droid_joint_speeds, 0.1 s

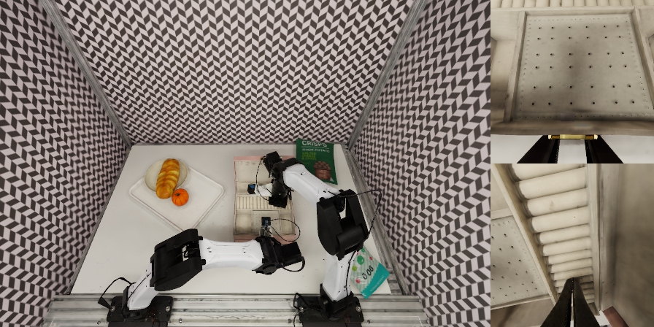R joints 23 110 85 -59 0 -57, 352 -154 84, 7 3 -100, 98 -18 7, 0. L joints -76 126 89 -42 -36 -72, 203 -104 36, 60 -1 -80, -2 -100 0, 28. Camera -104 -41 894, 63 1 -78, 0 -100 -1

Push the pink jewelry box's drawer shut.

[0.00, 0.02, 0.02, -0.02, 0.01, 0.00, 1.00, 0.00, 0.00, 0.00, 0.00, 0.00, 0.00, 0.68]
